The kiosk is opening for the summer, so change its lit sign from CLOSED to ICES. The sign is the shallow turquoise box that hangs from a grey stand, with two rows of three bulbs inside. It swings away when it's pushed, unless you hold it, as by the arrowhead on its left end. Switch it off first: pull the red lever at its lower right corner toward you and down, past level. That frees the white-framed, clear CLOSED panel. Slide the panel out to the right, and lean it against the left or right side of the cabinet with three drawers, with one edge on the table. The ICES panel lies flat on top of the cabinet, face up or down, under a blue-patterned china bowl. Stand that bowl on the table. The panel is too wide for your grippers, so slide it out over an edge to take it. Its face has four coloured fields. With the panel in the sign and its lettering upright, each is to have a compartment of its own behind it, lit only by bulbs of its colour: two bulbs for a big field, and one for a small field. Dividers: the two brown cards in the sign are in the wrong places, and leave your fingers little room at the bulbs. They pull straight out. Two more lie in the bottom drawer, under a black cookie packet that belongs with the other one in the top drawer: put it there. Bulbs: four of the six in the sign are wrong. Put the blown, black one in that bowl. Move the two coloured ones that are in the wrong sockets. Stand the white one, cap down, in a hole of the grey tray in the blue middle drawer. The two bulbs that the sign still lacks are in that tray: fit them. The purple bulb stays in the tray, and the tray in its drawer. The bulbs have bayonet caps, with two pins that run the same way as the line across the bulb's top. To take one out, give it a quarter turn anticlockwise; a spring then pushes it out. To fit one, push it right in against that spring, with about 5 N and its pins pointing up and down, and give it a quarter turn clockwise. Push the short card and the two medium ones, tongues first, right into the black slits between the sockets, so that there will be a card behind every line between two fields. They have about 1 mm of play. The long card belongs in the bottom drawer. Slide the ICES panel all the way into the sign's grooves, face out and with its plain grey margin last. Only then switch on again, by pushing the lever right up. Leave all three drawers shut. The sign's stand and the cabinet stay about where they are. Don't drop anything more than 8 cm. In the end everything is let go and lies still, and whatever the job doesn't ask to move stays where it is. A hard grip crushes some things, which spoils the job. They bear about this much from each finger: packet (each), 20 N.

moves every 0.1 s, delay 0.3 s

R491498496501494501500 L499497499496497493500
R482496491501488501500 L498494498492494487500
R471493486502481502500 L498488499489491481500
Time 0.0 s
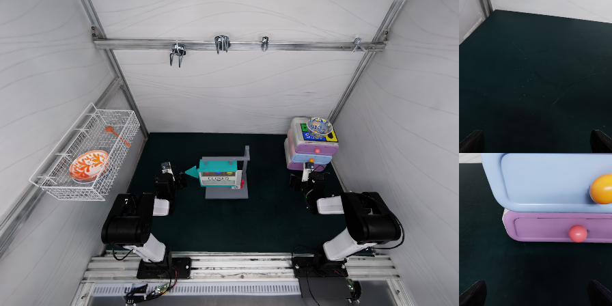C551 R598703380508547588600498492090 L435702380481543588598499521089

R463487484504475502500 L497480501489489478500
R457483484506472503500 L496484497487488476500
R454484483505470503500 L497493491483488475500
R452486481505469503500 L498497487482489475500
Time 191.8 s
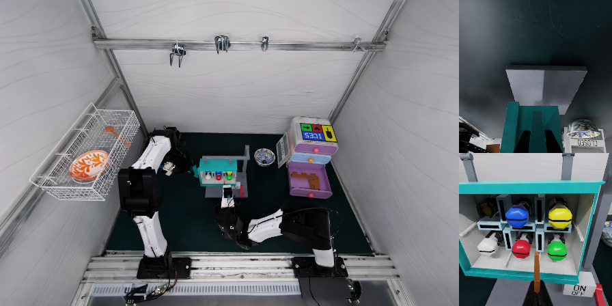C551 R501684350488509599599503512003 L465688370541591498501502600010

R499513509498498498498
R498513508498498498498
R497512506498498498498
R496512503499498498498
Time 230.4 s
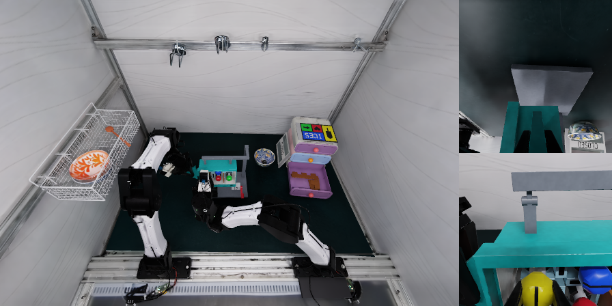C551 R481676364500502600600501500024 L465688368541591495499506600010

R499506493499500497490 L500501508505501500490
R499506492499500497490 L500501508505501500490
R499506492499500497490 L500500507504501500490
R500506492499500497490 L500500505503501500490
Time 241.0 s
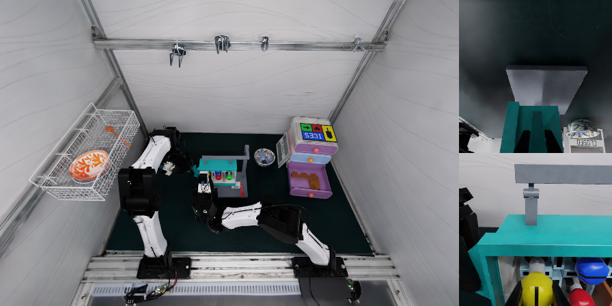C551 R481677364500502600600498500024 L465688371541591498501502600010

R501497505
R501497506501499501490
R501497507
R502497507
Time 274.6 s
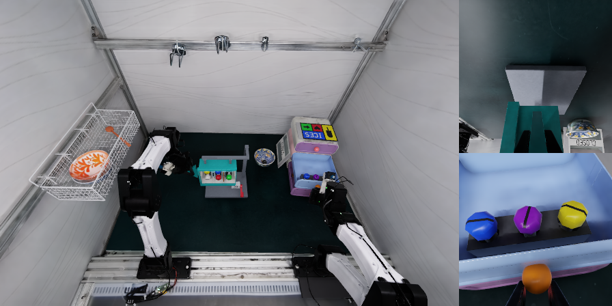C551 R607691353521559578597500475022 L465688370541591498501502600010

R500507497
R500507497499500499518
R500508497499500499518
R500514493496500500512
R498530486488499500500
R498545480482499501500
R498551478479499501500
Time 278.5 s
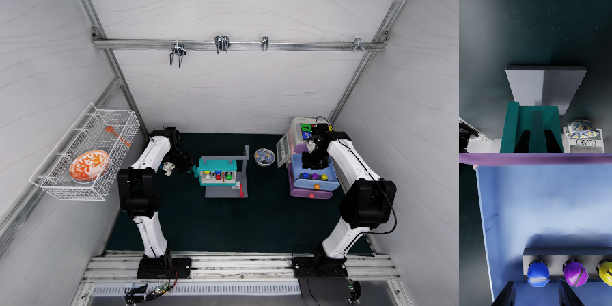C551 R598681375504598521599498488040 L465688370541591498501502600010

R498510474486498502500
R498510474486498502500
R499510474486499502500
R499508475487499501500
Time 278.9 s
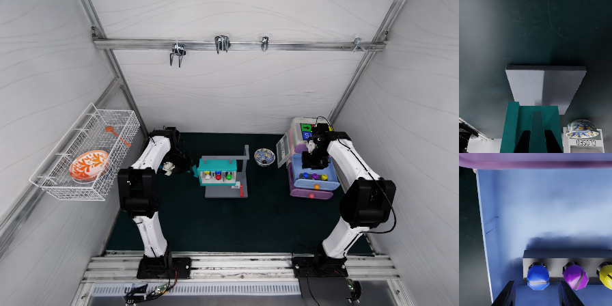C551 R598681375504598521599498489040 L465688370541591498501502600010

R500505478489500501500
R499502482492500500500
R500501487494500500500
R500500492496500500500
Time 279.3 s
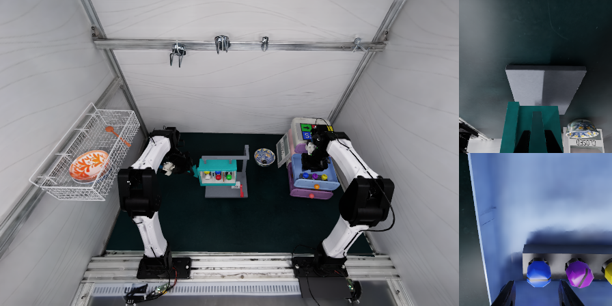C551 R598683373502599515600499490040 L465688370541591498501502600010

R500500496
hold
hold
hold
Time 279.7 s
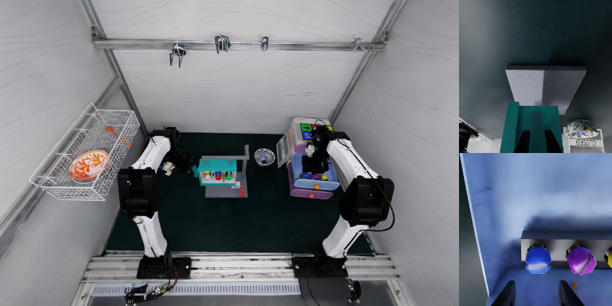C551 R598684369502600509600499491040 L465688370541591498501502600010

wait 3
R500500501501478498500
R500500501500456495500
R500500501500438494500
R500500501500429493500
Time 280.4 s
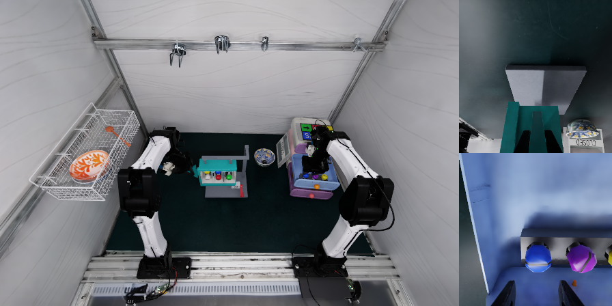C551 R598684369502600508600499492040 L465688370541591498501502600010

R500500501500424492500
R500500501500422492500
R500500501500421492500
R500500501500420492500
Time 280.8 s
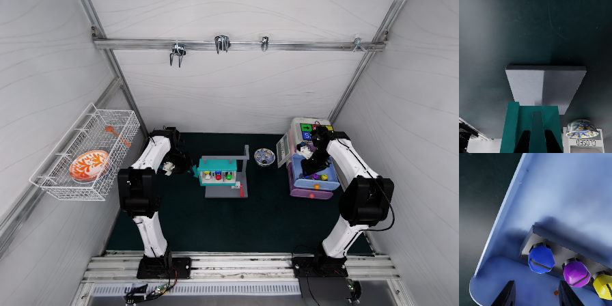C551 R597684368502600509585494553040 L465688370541591498501502600010

R501503503497441495500
R501506505494462497500
R502510506492479499500
R502512503490487500500
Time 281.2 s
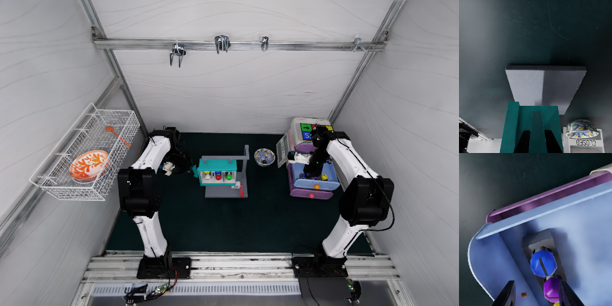C551 R598684368501600509528491595040 L465688370541591498501502600010

R502508497491493500500
R501503494494496500500
R500502491496498501500
R500504492497499500500
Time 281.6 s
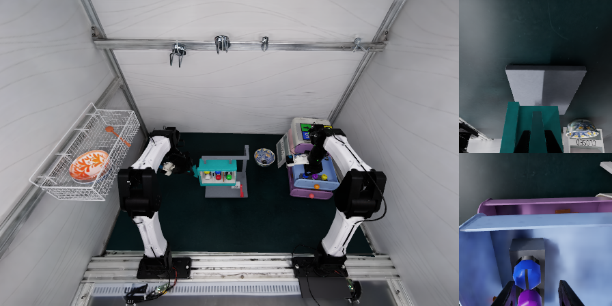C551 R598687372501600504512496599040 L465688370541591498501502600010

R500507493
R499510493
R499511492
R499511493
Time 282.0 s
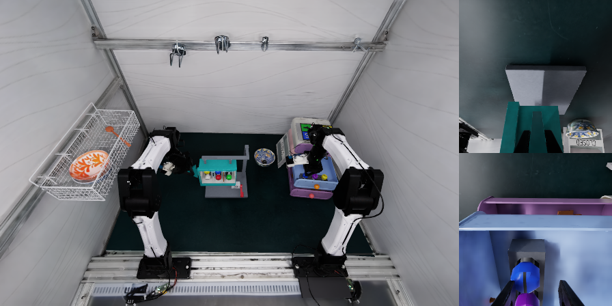C551 R599688372501600502510498600040 L465688370541591498501502600010

R500512494
R500509495
R499507495
R499504495
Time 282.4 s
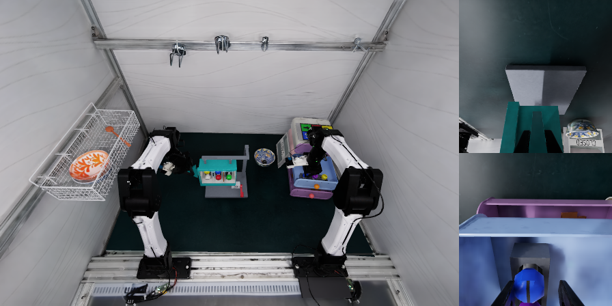C551 R599690372501600501510499600040 L465688370541591498501502600010

R500504494498500500491
R499504493498500500491
R499504493498500500482
R499503494498500500482
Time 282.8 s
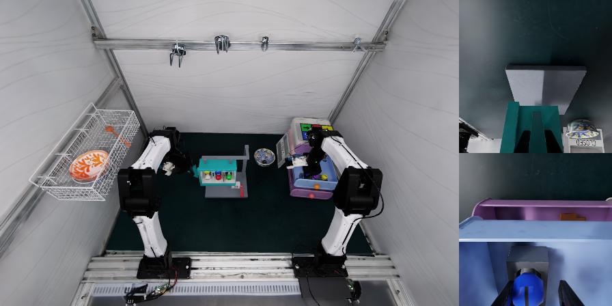C551 R599691372501600502510498600038 L465688370541591498501502600010

R500500496499500500483
R500499497499500500484
R500499497499500500491
R500499497499500500491
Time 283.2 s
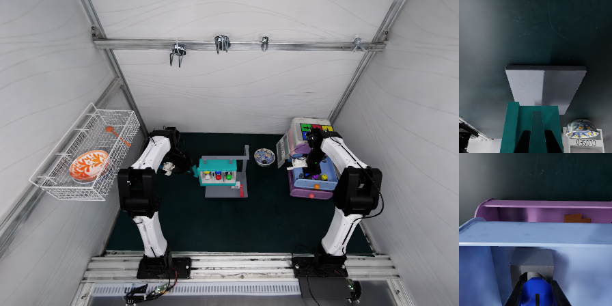C551 R599692371501600500510500600024 L465688370541591498501502600010

R500499497499500500491
R500499497
R500499497
R500499497
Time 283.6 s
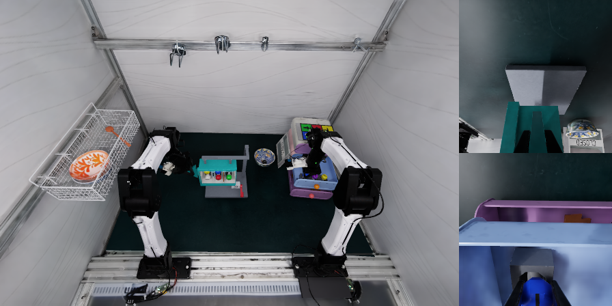C551 R599692371501600500510500600024 L465688370541591498501502600010

R500499497
R500499497
R500499498
hold
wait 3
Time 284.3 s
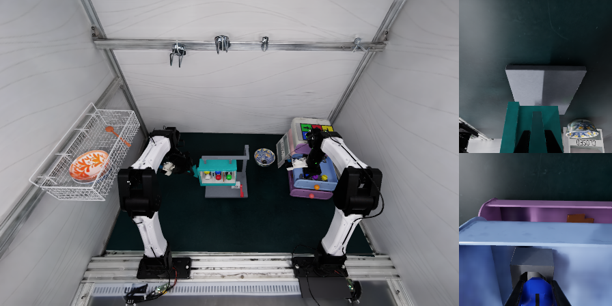C551 R598692370501600499510501600024 L465688370541591498501502600010

hold
R500494501
R500488501
R500482501
R500476504
R499468505504500501490
R498463503505500501490
R491463498510500503490
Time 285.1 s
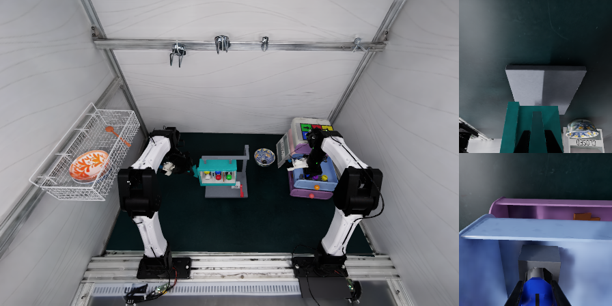C551 R598690369501600497510503599024 L465688370541591498501502600010

R483463495516500506490
R475465492522501509490
R467468495526502511490
R463472501528502512490
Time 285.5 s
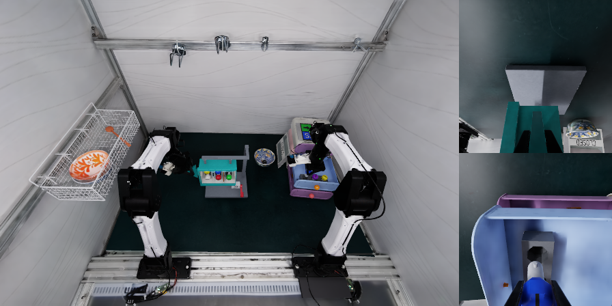C551 R598682368500600501510499600024 L465688370541591498501502600010

R462473506530503513490
R463473510531503514490
R463470511532503514490
R463467512533503515490
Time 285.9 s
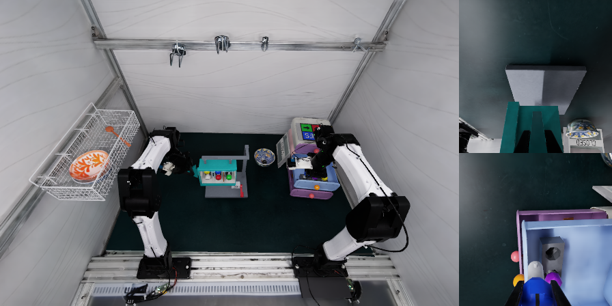C551 R589672359492597522511478597024 L465688370541591498501502600010

R462464512534504515490
R462463512534504516490
R463460512534504516490
R466458513534506515490
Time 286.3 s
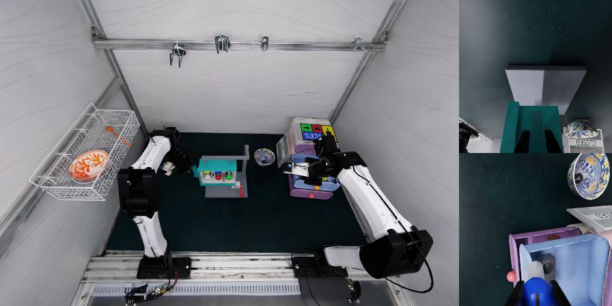C551 R580668355484589543514459590024 L465688370541591498501502600010

R467455513535506515490
R467453512535507516490
R468450512535508517490
R469447511536508518490
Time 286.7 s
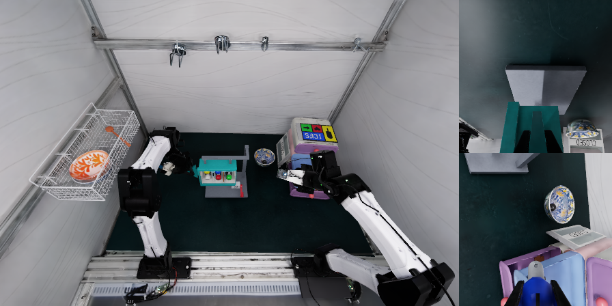C551 R569663351475573563518439577024 L465688370541591498501502600010

R469444510536509519490
R471445508535510520490
R472443507534510522490
R474446507532512523490
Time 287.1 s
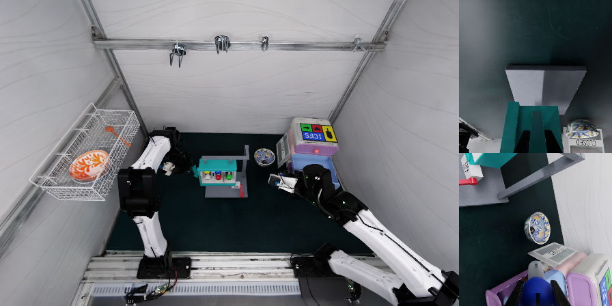C551 R557657348468550580523422558024 L465688370541591498501502600010

R476448506530512524490
R475454506527513524490
R474460506525514524490
R472470506521516525490
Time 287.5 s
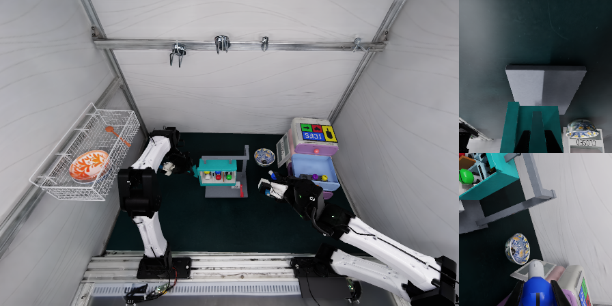C551 R547653347465529589530413540024 L465688370541591498501502600010

R471477506517517527490
R479477506514516527490
R482483507510516527490
R483488507507516528490
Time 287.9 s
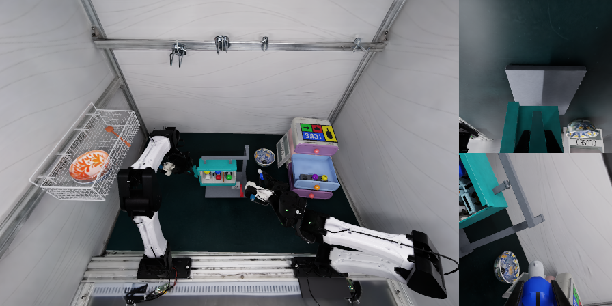C551 R534654347471510595540411522024 L465688370541591498501502600010

R478497507504516528490
R483490506504513526490
R482489506504513527490
R480493506503514528490
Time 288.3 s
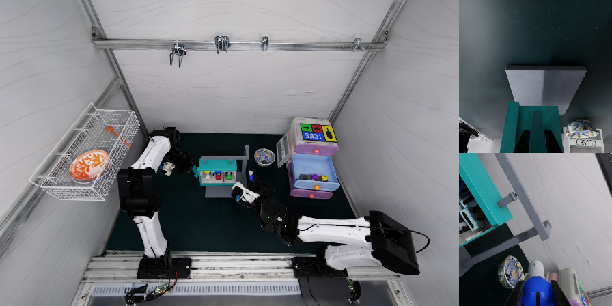C551 R526661349482505598548413513024 L465688370541591498501502600010

R471503507501514528490
R477503505501511523490
R479506504501512523490
R478509505501513523490
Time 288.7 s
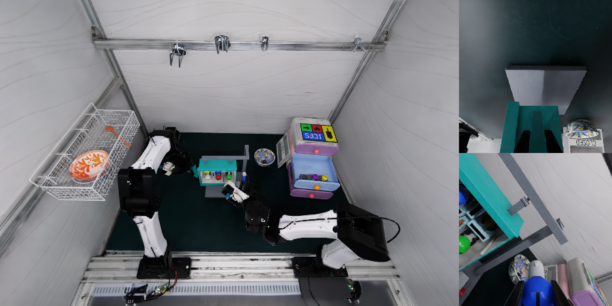C551 R519666351493504600559419508024 L465688370541591498501502600010

R474513505500512522490
R475517505499511519490
R481515505499511517490
R484510505500509516490
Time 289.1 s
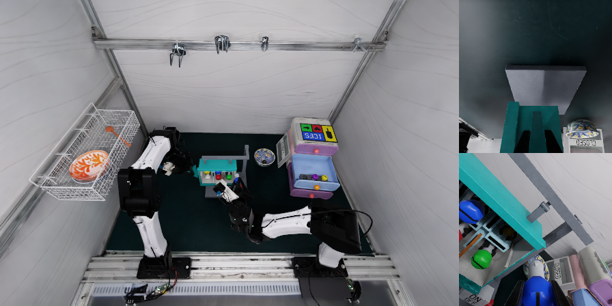C551 R513670353501505600568426503024 L465688370541591498501502600010

R490508508501507513490
R494505510502505510490
R495501512503505509490
R495497513503504509490
